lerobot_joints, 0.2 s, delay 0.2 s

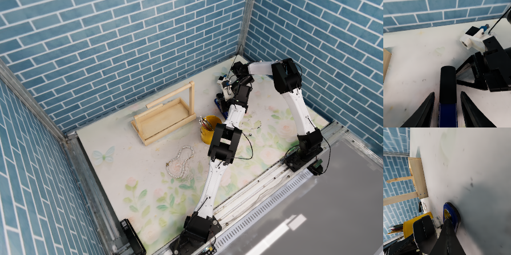R joints -5 145 109 -51 -57 2, 488 -210 19, 12 84 -54, -5 -53 -84, 0. L joints -55 154 133 -24 -33 -30, 448 -186 56, 78 -17 -60, -21 -98 1, 43. Camera -116 403 934, 48 -33 -81, -57 -82 0
{"right_j1.pos": -5.5, "right_j2.pos": 144.5, "right_j3.pos": 108.6, "right_j4.pos": -51.3, "right_j5.pos": -57.0, "right_j6.pos": 1.9, "right_grip.pos": 0, "left_j1.pos": -55.3, "left_j2.pos": 154.1, "left_j3.pos": 133.0, "left_j4.pos": -24.1, "left_j5.pos": -33.0, "left_j6.pos": -29.6, "left_grip.pos": 46}

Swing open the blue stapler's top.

{"right_j1.pos": -5.0, "right_j2.pos": 145.4, "right_j3.pos": 108.4, "right_j4.pos": -52.0, "right_j5.pos": -54.9, "right_j6.pos": 1.8, "right_grip.pos": 0, "left_j1.pos": -55.2, "left_j2.pos": 156.7, "left_j3.pos": 134.8, "left_j4.pos": -22.9, "left_j5.pos": -33.8, "left_j6.pos": -28.4, "left_grip.pos": 46}
